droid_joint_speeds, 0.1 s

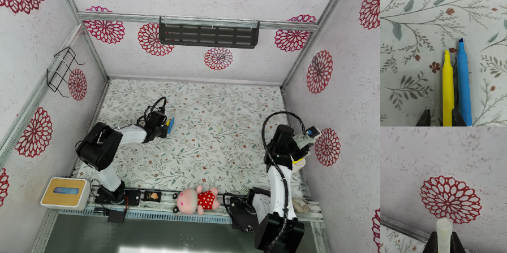R joints -13 48 33 -12 55 21, 213 -494 251, 33 -91 -23, -94 -34 1, 14. L joints -27 99 45 1 -10 -12, 368 150 45, 62 -12 -78, -20 -98 -1, 23. Camera -193 -28 983, 53 3 -85, 6 -100 1

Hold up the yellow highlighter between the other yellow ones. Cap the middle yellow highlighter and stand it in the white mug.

[-0.29, 0.22, -0.35, 0.69, -0.27, -0.15, 1.00, 0.01, 0.02, 0.00, -0.01, -0.04, 0.01, 0.75]
